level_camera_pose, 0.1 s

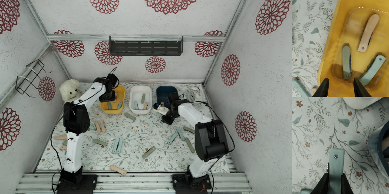R 125 794 463, -30 94 19, 53 0 85, 22. L -268 777 611, -25 93 28, 95 17 27, 39. Camera 879, 1 77 64, 100 -1 0
R531699366470594519553500585022 L433694403475593528595517527039

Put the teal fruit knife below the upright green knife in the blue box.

R535691374476594524572501570000 L427691397480594529597514522040
